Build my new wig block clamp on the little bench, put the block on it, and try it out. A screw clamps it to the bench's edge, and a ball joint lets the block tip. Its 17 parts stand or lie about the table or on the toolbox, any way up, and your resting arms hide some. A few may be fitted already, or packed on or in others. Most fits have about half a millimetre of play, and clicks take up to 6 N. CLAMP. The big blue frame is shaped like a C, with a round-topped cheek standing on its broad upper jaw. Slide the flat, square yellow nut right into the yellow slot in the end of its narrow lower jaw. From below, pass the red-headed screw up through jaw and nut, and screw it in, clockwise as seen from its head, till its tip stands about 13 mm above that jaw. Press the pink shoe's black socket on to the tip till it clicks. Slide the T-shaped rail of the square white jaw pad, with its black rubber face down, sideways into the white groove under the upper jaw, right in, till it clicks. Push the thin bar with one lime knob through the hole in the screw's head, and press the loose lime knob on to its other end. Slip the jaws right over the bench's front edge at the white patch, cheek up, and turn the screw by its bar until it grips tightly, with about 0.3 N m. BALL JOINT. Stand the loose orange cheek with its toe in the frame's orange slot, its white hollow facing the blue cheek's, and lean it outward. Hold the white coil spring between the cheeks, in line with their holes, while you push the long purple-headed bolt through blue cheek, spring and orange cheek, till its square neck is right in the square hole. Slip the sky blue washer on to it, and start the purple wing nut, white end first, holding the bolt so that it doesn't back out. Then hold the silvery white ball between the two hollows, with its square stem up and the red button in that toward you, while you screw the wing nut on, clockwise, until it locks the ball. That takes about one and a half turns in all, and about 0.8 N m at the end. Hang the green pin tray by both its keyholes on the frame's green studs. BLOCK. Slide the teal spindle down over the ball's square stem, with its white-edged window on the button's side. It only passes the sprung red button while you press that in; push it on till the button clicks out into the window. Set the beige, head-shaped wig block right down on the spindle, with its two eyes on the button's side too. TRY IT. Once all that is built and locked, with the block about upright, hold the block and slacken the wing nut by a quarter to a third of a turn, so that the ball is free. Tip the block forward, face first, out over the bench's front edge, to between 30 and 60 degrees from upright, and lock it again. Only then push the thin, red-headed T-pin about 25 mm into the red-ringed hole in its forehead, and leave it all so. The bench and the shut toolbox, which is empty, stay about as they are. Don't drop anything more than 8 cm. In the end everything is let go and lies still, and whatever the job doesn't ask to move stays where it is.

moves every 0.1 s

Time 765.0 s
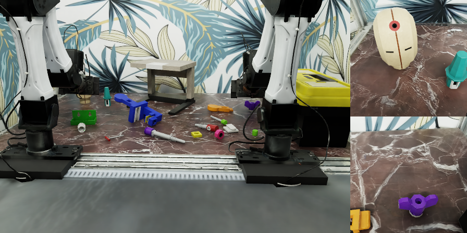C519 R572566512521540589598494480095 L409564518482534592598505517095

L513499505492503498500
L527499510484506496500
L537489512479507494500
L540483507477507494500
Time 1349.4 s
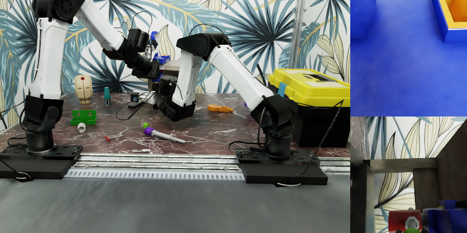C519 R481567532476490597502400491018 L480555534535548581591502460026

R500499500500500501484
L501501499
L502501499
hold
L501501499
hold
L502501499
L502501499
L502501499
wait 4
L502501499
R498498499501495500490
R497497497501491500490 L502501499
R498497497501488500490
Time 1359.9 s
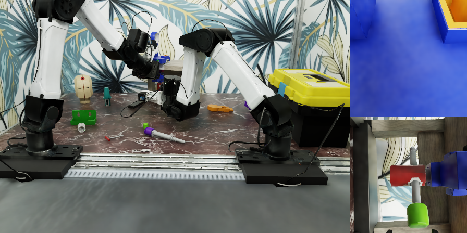C519 R492568529493494600501400494032 L481556534535548580592500460026

R498495502
R498495501
R499496500
R499496499
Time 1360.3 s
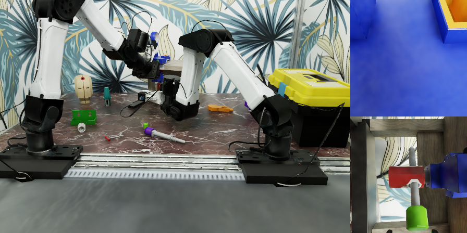C519 R492567530494494600501400494032 L481556534535548580592500460026

R499496499
R499497499
R499498500
hold
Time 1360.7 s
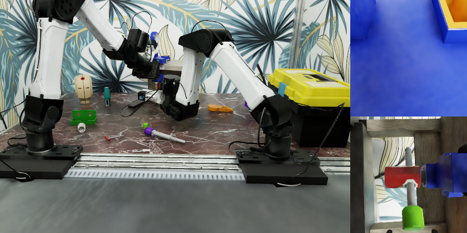C519 R492567530494493600501400493032 L481556534535548580592500460026

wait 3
R498501502
R497501505499500499500
R497502505
R498502506
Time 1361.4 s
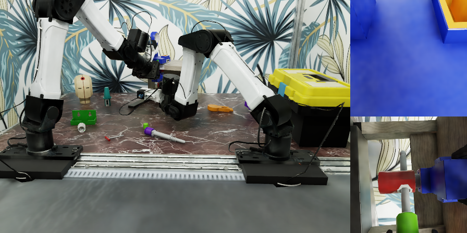C519 R491565531494491599503400491032 L481556534535548580592500460026

R498504507
R499506506497500498500
R498506507497500498500
R498506508498500498500
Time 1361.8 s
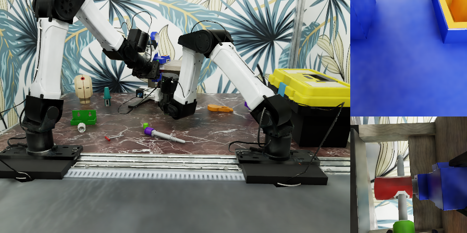C519 R490565532494491599503400491032 L481556534535548580592500460026

R499506507
R500507505498500498500
R502506504497500498500
R502506504497500498500
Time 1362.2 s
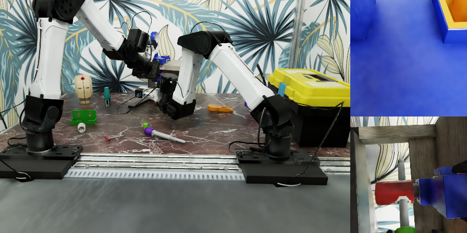C519 R489565533494491599503400491032 L481556534535548580592500460026

R502505504497500498500
R502504504
R501503503
hold
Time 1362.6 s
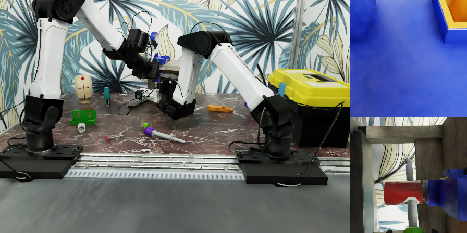C519 R489567533494493600501400493032 L481556534535548580592500460026

hold
R501497501
R501497501
R501496501
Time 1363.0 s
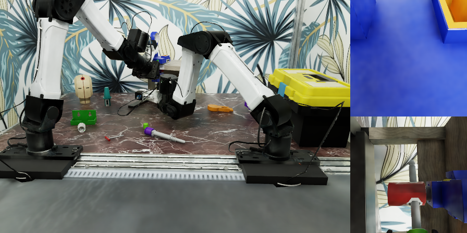C519 R489567533493494600501400494032 L481556534535548580592500460026

R501496500
R501496500
R500496500
R500497500
R501495500
R501493501
R502493503
R503492505
R502492504
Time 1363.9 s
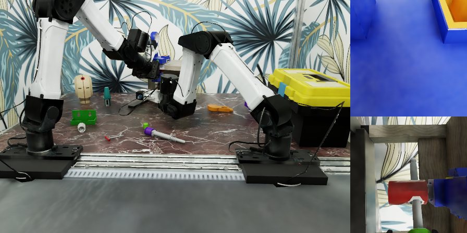C519 R490567534494494600501400494032 L481556534535548580592500460026

R501492503
R499491502
R498491501
R499491501
R499491501
R499491500
R499492500
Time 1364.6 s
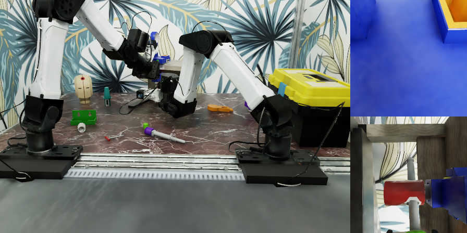C519 R490567534494494600501400494032 L481556534535548580592500460026

R500495500
hold
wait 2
R500502500
R500503500
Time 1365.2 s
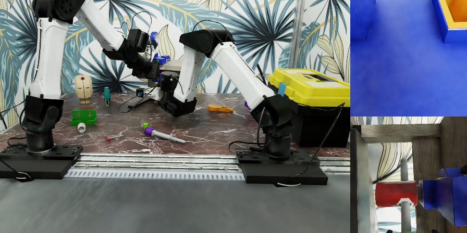C519 R490565535494493600502400493032 L481556534535548580592500460026

R500503500500500500469
R500503500500500500468
R500503500501500500482
R500503500501500500482
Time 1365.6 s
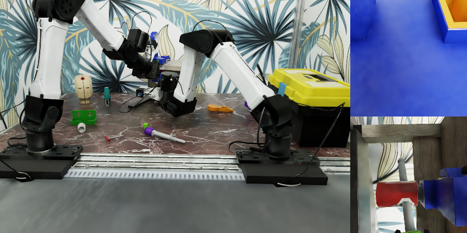C519 R490565535494493600501400493019 L481556534535548580592500460026

R500503500501500500482
R500503500
R500503500
R500502500
R500502500
R500502500
hold
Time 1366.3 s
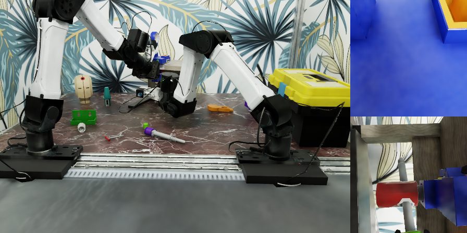C519 R490565535494492600502400492019 L481556534535548580592500460026

hold
hold
hold
R498501500500496500490
R496500500500491500490
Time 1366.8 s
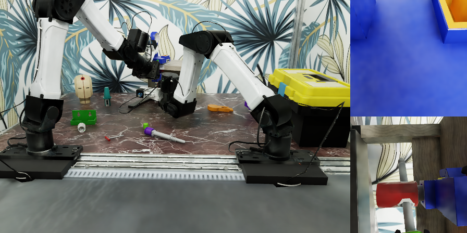C519 R490565535494492599502400492019 L481556534535548580592500460026

R496500501500488499490
R497501500500487500490
R498500499499487500490
R498499498499488501490
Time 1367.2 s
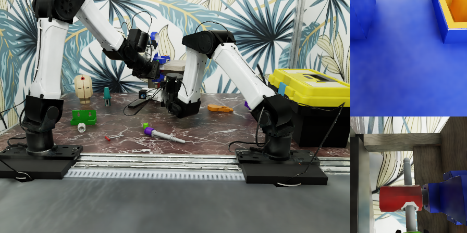C519 R490566536483491598502400491018 L481556534535548580592500460026

R498499498499488501490
R498499498498488500490
R498499498497487500490
R498500498496487500490
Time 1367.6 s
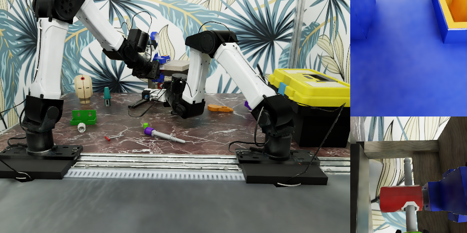C519 R490566537473490596503400491018 L481556534535548580592500460026

R498500498495487499490
R498500498494488499490
R498501498494488499490
R498501498494488499490
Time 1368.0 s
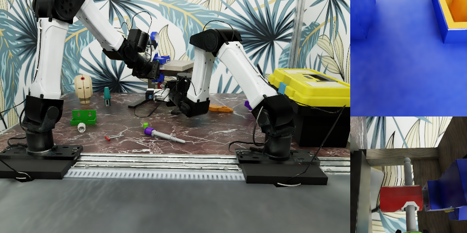C519 R490566537464491593503400492018 L481556534535548580592500460026

R498501498494488499490
R498501498493488498490
R498501498493489498490
R498502498493489498490
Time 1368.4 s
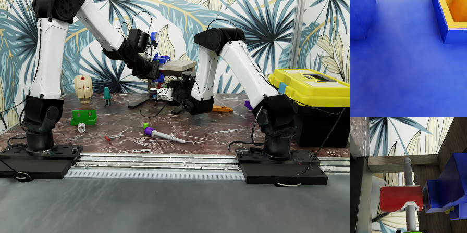C519 R491566538454492589503400493018 L481556534535548580592500460026

R498502498493489498490
R498502498493489498490
R498502499493488498490
R498502499493488498490
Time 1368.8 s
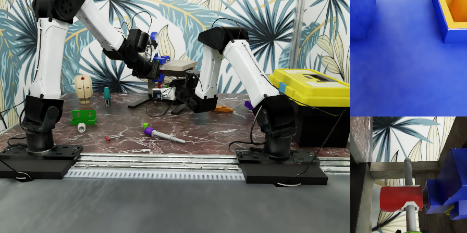C519 R491566539446494584503400495018 L481556534535548580592500460026

R497502499493488498490
R497502499493489498490
R497502499493489498490
R497502499493489499490
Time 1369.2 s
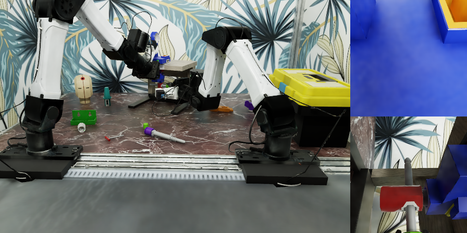C519 R491566539438495578503400496018 L481556534535548580592500460026

R497502499493488499490
R497503499493488499490
R497503499494488499490
R497503499494488499490
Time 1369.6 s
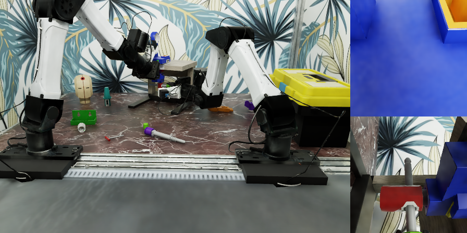C519 R491566540430497572502400497018 L481556534535548580591500460026

R497503499494488499490
R497503500494488499490
R497503500495488500490
R497503500495488500490
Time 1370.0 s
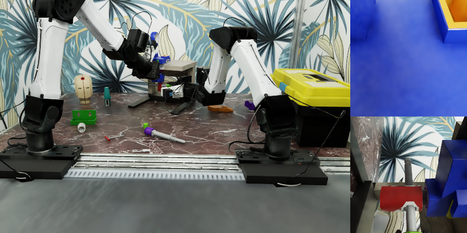C519 R491566541423498564501400499018 L481556534535548580591501459026

R497503501496489500490
R498503502496490501490
R499502503496490501490
R500501505496491501490
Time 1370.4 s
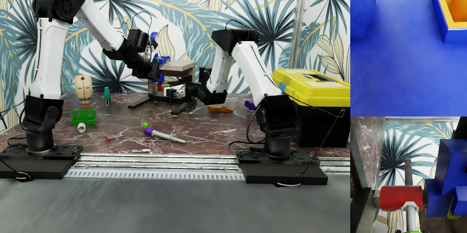C519 R491566542416498555502400498018 L481556534535548580591501459026

R499501503496494500490
R499501502495497500490
R499501501495500501490
R500501502496500501490
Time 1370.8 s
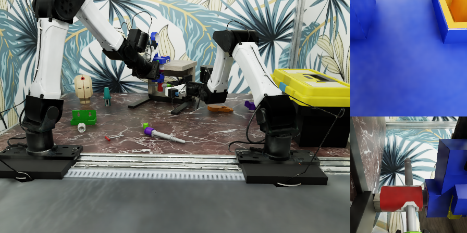C519 R491566542414498552502400499018 L481556534535548580591501459026

R500501502496501501490
R500501502496501501490
R500501502496501501490
R500501502497500500490
hold
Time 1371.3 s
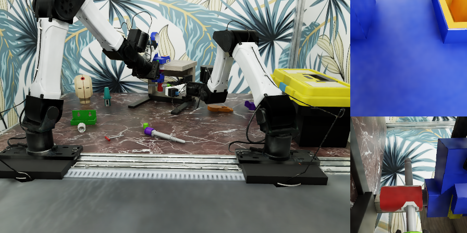C519 R491566542414498551502400501018 L481556534535548580591501459026

hold
hold
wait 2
R499503500498497499490
R498504498497492498490
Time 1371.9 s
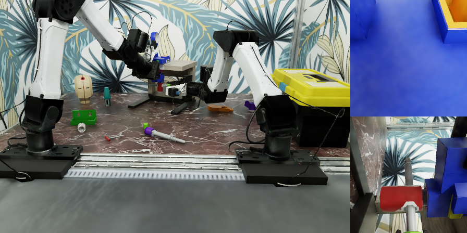C519 R491566542413499550502400502018 L481556534535548580591501459026

R497504499497489498490
R497504499498488498490
R497504498500488499490
R497504498501488499490
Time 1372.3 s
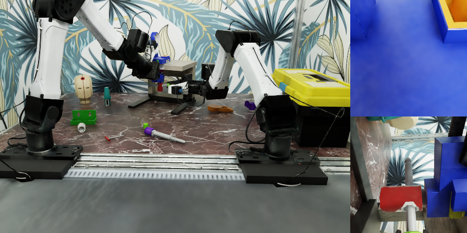C519 R490566543409502540501400506018 L481556534535548580591501459026

R497503499502488499490
R498503500503489499490
R498502502504490500490
R499501503504491500490
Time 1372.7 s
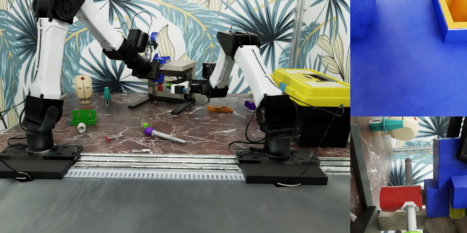C519 R490566543405502530500400507018 L480556534535548580591501459026

R499501502504493500490
R499501501504497500490
R500501501504499500490
R500501501504500500490
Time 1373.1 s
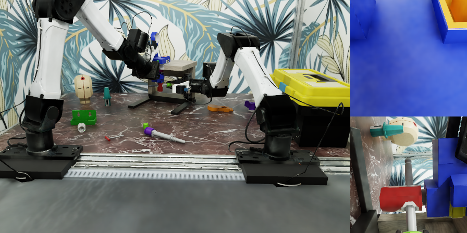C519 R490566544404501526500400507018 L480556534535548580591501459026

R500501501504500500490
R500501501504500500514
R500501501504500500511
R500501501504500500510
R500506498
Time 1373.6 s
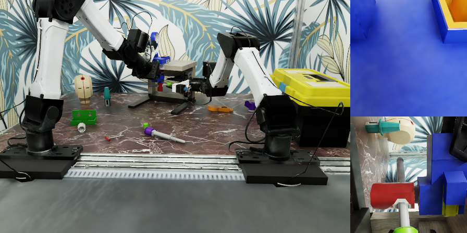C519 R490564545404500527501400502029 L480556534535548580591501459026

R500508496
R500507497
R505504497501507500500
R509501497504515500500
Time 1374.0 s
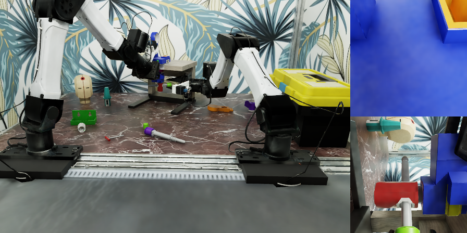C519 R491567544405500530501400501029 L480556534535548580591501459026

R510500497503522500500
R509487502504525501500
R507486504501525502500
R505486505501525502500
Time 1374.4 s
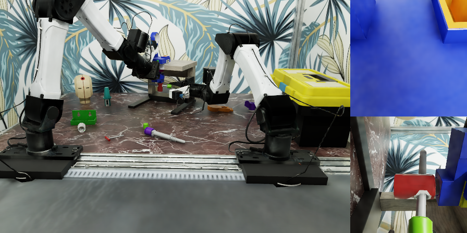C519 R493568543413499550500400499029 L481556534535548580591501459026

R505486505501525502500
R505487504500525502500
R505487503500525502500
R505487502499524502500
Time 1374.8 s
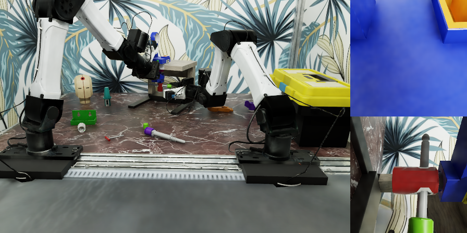C519 R494568544427499568500400498029 L481556534535548580591501459026

R506488501499524502500
R506489500499524502500
R506489500499524502500
R506489499499524502500
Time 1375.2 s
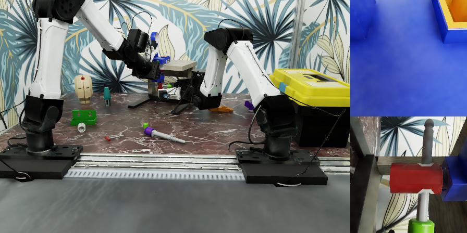C519 R494568545444499583500400499029 L481556534535548580591501459026

R505490498499523502500
R504490496499523502500
R502491495499519501500
R500491494499516501500
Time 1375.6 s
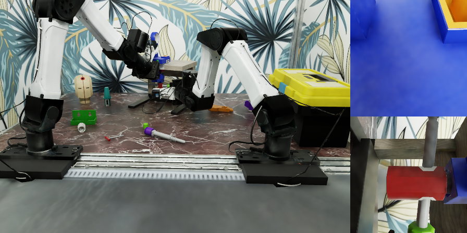C519 R495568544463499593500400499029 L481556534535548580591501459026

R499492494499513501500
R499492495499508500500
R499491497499504500500
R498491498
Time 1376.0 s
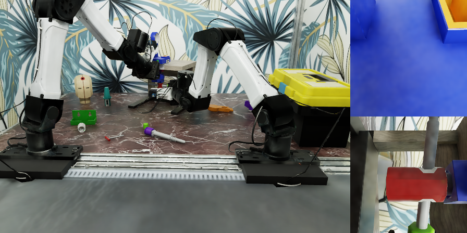C519 R495568544470499596500400499029 L481556534535548580591501459026

R497491498
R497491498
R497491498
R497492498
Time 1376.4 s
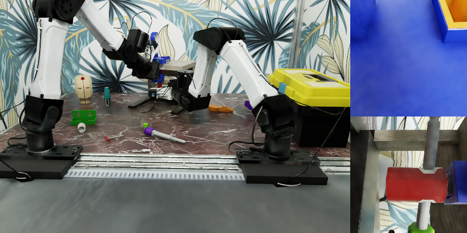C519 R495568544471500596500400500029 L481556534535548580591501459026

R498492498
R499493498
R500494498
R500495499
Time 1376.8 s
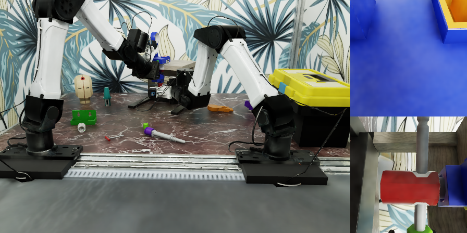C519 R494567543471501596499400501029 L481556534535548580591501459026

R500496499
R500496500
R500496500
R500496500
R500496500
R500496500
R500497500
R500498500
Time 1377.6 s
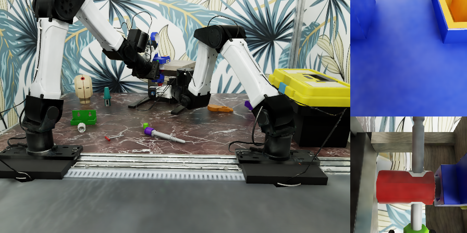C519 R494567543471500596500400500029 L481556534536548580591501459026

hold
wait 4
R499501499
R497500498
R496500497
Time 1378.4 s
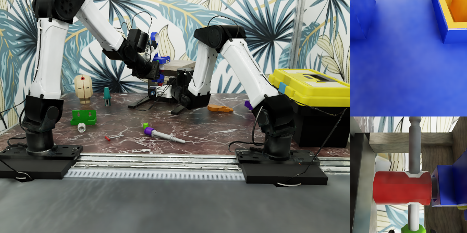C519 R494566543470500596500400500029 L481556534536548580591501459026

R494500496
R496500497
hold
hold
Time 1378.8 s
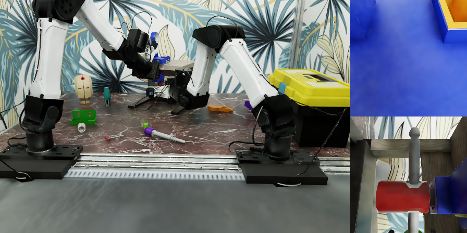C519 R492566542469500595500400500029 L481556534536548580591501459026

R502500500
R502500500500501500471
R501500500500501500471
R500500500500501500483
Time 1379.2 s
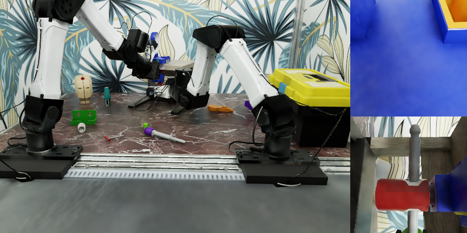C519 R492566542470500595500400500018 L481556534536548580591501459026

R500500500500501500484
R500500500500500500484
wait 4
R499500501500496500490
R498500502501493500490
